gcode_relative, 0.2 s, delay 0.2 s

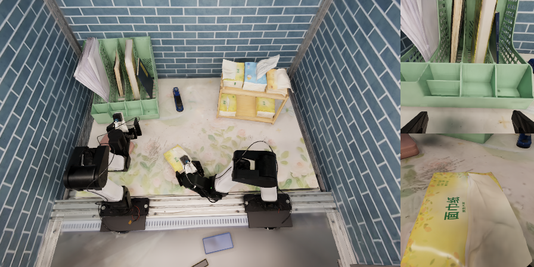R 169 55 26, 73 49 -48, 56 -83 0, 76. L 368 324 118, 97 10 -21, 11 -99 2, 93. Camera -197 8 966, 50 -3 -86, -4 -100 2

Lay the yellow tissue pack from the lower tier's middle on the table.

T1 G91 G1 X-0.6 Y-0.4 Z0.2 A0.2 B0.0 C-0.4 S92.8
